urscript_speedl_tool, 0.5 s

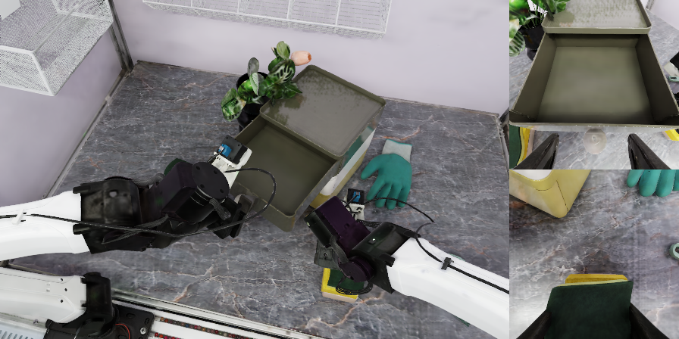R 182 693 303, 12 87 48, 98 -2 -19, 59. L -27 542 342, 51 57 65, 78 1 -62, 61. Camera 765, 1 81 58, 100 -1 0

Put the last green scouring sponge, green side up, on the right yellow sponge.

speedl(in_tool([-0.002, -0.001, 0.000, 0.00, 0.00, 0.00]), a=5) # right
rq_move(115) # right
speedl(in_tool([0.000, 0.001, 0.000, 0.00, 0.00, 0.00]), a=5) # left
rq_move(79) # left
